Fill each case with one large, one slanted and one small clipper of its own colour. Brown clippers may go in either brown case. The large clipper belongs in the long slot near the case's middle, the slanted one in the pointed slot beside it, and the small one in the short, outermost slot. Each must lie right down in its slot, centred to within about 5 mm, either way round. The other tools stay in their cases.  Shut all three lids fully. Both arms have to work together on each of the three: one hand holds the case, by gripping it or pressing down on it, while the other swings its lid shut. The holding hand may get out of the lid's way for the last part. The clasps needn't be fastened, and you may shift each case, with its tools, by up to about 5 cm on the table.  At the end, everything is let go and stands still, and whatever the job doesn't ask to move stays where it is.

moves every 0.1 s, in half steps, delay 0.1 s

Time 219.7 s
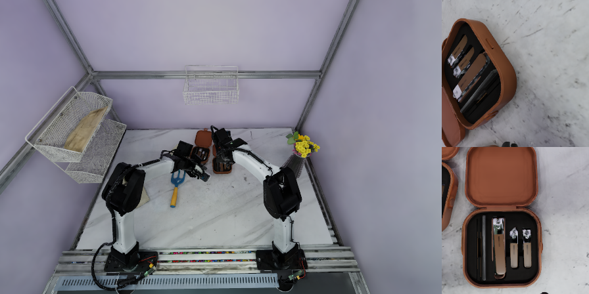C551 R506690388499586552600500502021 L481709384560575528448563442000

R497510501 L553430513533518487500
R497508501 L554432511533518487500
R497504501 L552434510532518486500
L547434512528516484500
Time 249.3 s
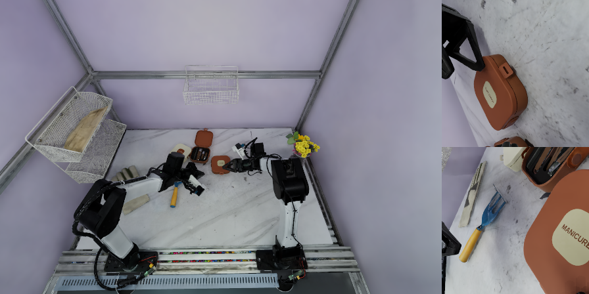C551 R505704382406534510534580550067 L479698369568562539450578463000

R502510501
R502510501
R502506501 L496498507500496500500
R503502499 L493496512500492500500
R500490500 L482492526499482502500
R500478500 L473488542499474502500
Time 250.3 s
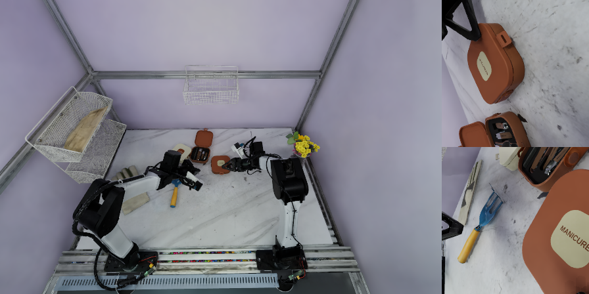C551 R504704383408538510538580547067 L472698376561563548456577454000

R474408520504508481500 L460488579504456498500
R471412522504512477500 L458500582505454496500
R467424524501516471500 L456504585506452494500
R469434524501516475500 L463500578506458494500
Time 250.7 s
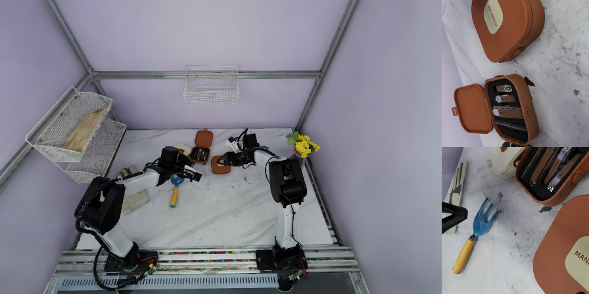C551 R499698387415551513551573545067 L465698386549563559466577446000

R460438527505518473500 L462498580509458493500
R463452531502522466500 L462496580511458493500
R455456541505528461500 L465498577511462493500
R447466545509530458500 L470500570511466493500
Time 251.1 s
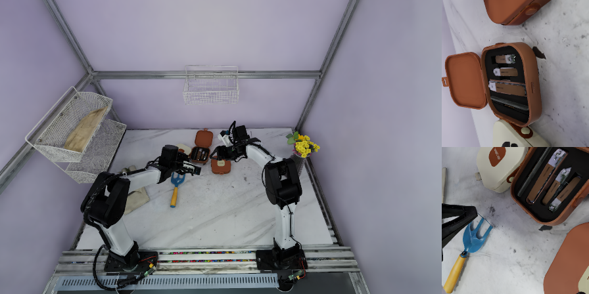C551 R490692391426564519565562544067 L459700394539563567477577441000

R449484542507534457500 L479492555510474495500
R457494544510538457500 L489486545510480495500
R465494547512540461500 L495482536512486496500
R475490541514538469500 L497484533509488496500
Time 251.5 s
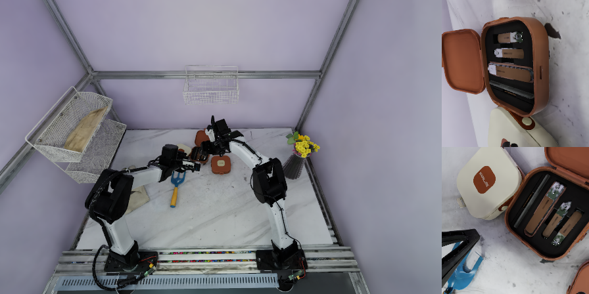C551 R478691398444577531581543540067 L456702398534562571483578440000

R485484537514534476500 L497488528508490498500
R492482533513530482500 L498490527508490498500
R495478532514526488500 L499490525508492498500
R494476526512522491500 L501490522507494497500
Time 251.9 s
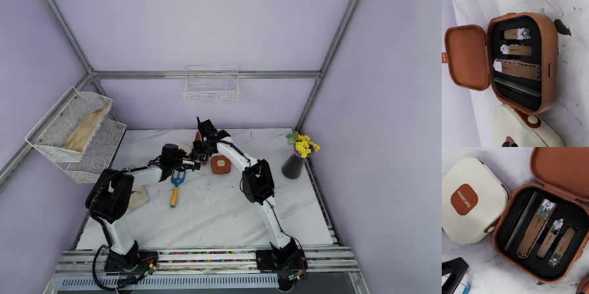C551 R473693402461582541591527532067 L455701400532561573485579441000

R492474521512518496500 L501492514504496498500
R491470518510514499500 L502492508
R493470515510514499500
R490468517512514500500
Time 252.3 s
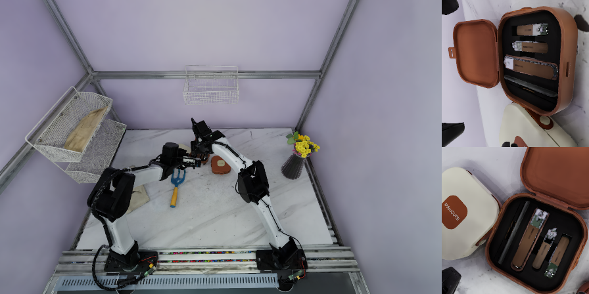C551 R471695404469583547594520527067 L455700402531558575487581442000

R488470516511514502500 L501504498
R490470513508512502500 L501504498
R494470510507510504500 L502504497
R499468509506508506500
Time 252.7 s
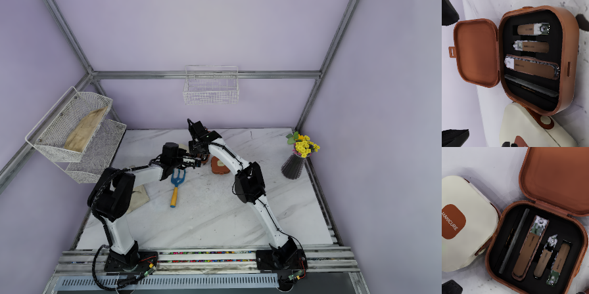C551 R469695406473582550596516525067 L455700402531559575487581442000

R500466507505506508500
R500466507505506508500
R499466506505506508500
R499468506505504508500
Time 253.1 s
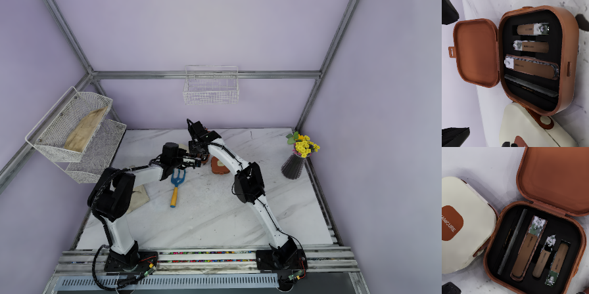C551 R469695406474582551596516523067 L455700402531559575487581442000

R499472506506502506500
R500476504504502505500
R500476504504500505500
R500478504504500505500
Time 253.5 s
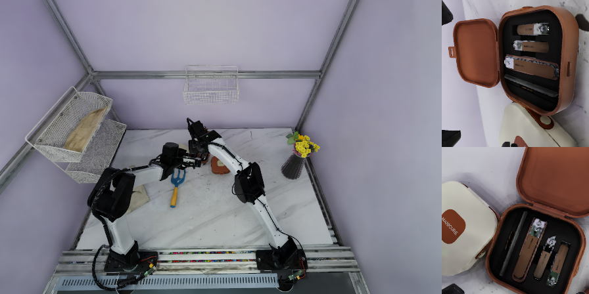C551 R469694406474582551596517522067 L455700402531559575487581442000

R498478503
R497478501
R497480501
R499482502
R500492500
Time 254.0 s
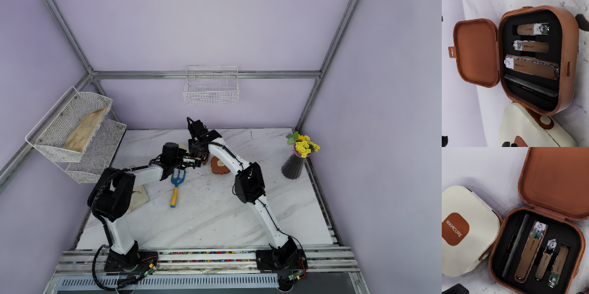C551 R469692406473580553596518522067 L455700402531559575487581442000

R499506497
R500514496
R500514496
R499510497
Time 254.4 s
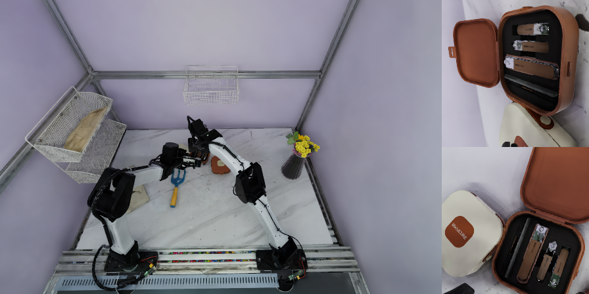C551 R469691406472580553596519522067 L455700402531559575487581442000

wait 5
R504504505499500502500 L502506501
R507504511498500508500 L503510502
R513508522498502520500 L510522506
R522510534497504528500 L517532510
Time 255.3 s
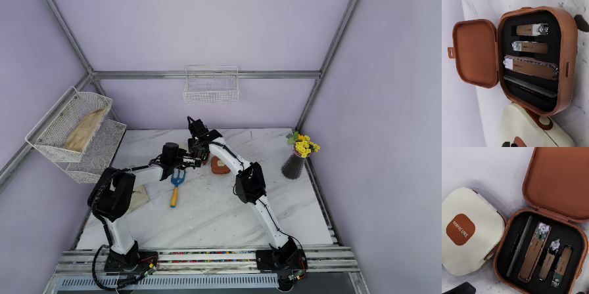C551 R469692406470580552595521523067 L455701402531559575487580442000

R530504548499504541500 L521540515
R527486560501502552500 L525536517
R521476566506500560500 L522524518508498498500
R515470568509496563500 L515512521509496496500
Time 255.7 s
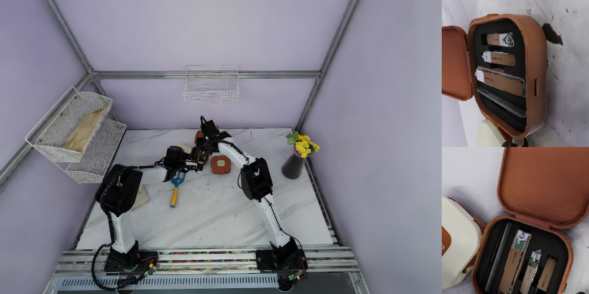C551 R477698413460577549592536517067 L458710402531562572485578439000

R512472566510492562500 L509506520511494497500
R509472563511486563500 L505508515508494498500
R510478564512482561500 L502510508507494497500
R513500564511478560500 L498512503505496499500
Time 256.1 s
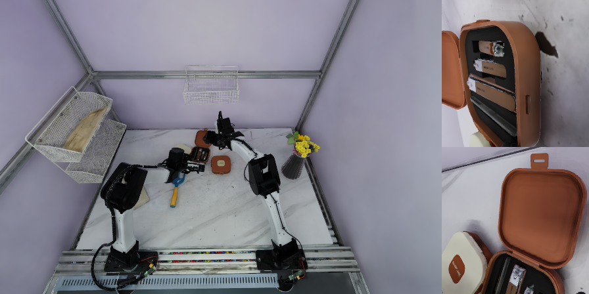C551 R483695424440561552578560519067 L459713404532560573485579441000

R514536555506476552500 L497516501
R512560547502476543500 L497518498
R500546528500480531500 L497518498
R490530517504482524500 L495518497
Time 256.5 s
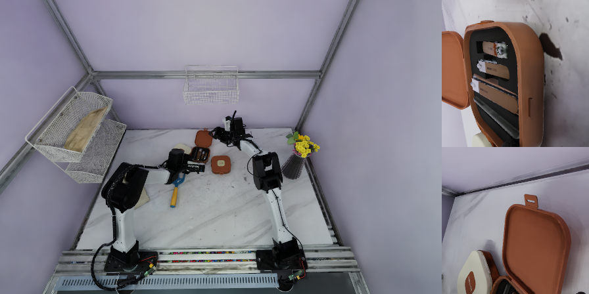C551 R489699433425544549560576525067 L459712404532557575486581444000

R486520512508486519500 L495518497
R484524511508488514500 L496518495
R488540509504492509500 L495518497496496502500
R488550504500494504500 L495518497496496502500
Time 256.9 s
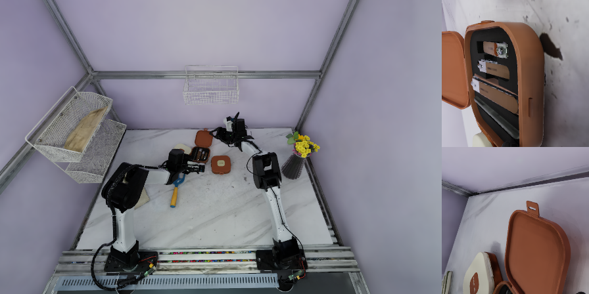C551 R489700436419535546552580530067 L459712404532557576487582444000

R489548503500496504500 L496518495496496502500
R491544504 L496518495495496501500
R492538505 L497518493495498501500
R492542502 L497518493495498501500
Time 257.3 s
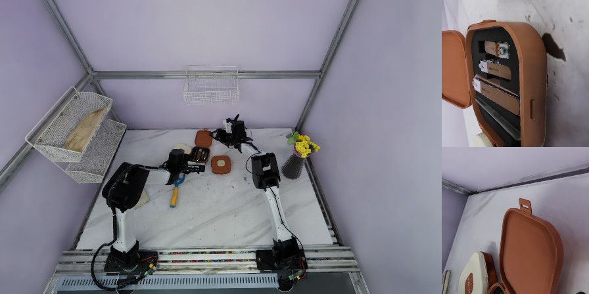C551 R488703436418534546551580531067 L459712404532556576487582445000

R490546501 L497516493495498501500
R490544501 L495516492495498501500
R491542499 L495516492493500503500
R491536499 L495516492493500503500
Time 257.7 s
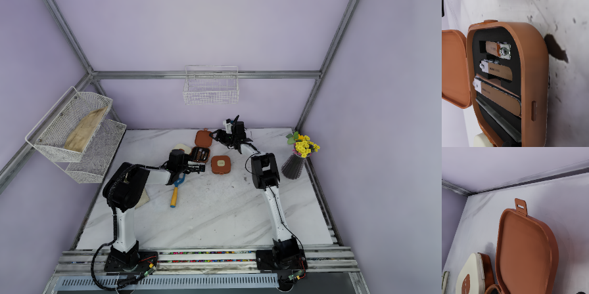C551 R488705436418533546550580531067 L459713405531556577488583445000

R491532499 L496516491493500503500
R491532499 L495516492493500503500
R491532499 L495516492493500503500
R492530498 L497514493495500501500
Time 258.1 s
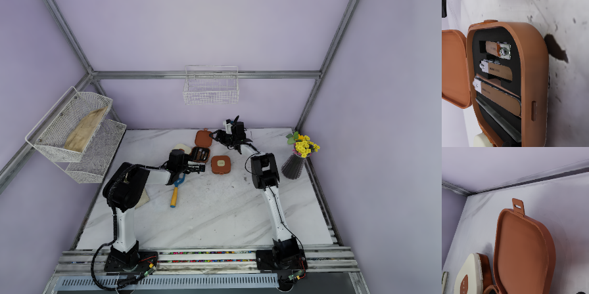C551 R488706437418533546550581532067 L459713405531556577488583445000

R493518496 L497512493
R494502499 L497512493
R496492500 L497512493
R499492502 L497510493
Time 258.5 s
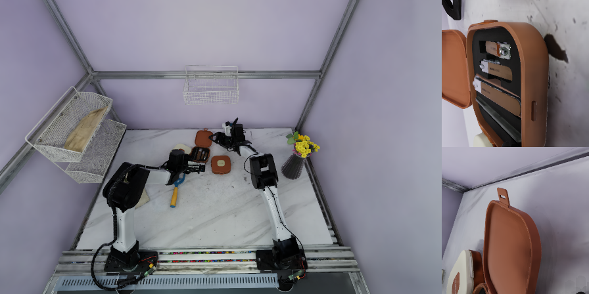C551 R487710436417534545550581531067 L459713405531556577488583445000

L499510495
L499510495
L499510495
L499510495
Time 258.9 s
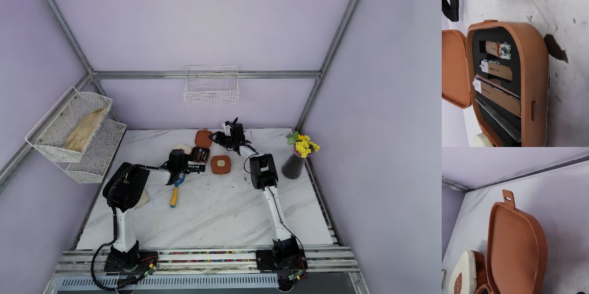C551 R487709436417533545549581531067 L459713405531556577488583445000

L500510493
R498500499 L498512492
R496500500 L496512491493500503500
R487502499 L495514490493500503500
R479500499 L495514490492500502500
R471504499 L495514490492500502500
R466510498 L497514489492500502500
R472518500 L497514489491500504500
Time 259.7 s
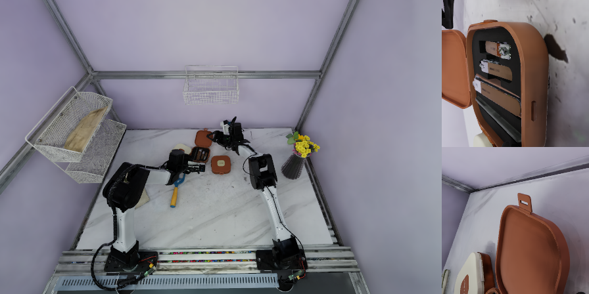C551 R483707436416531544548581534067 L459713405531556577488583445000

R481520500495504497500 L497514489492500502500
R493512500495504497500 L497514489492500502500
R497504501 L497514489492500502500
R497490501499502497500 L497514489492500502500
